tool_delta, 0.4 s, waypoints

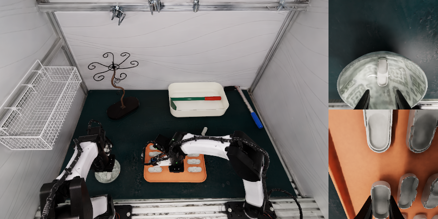R 62 832 334, 2 100 0, 0 0 100, 23. L -260 796 310, 1 100 0, 100 -1 1, 37. Camera 865, 1 76 65, 100 -1 0

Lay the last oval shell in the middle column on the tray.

R501500511501500500495 L499499515501501500501
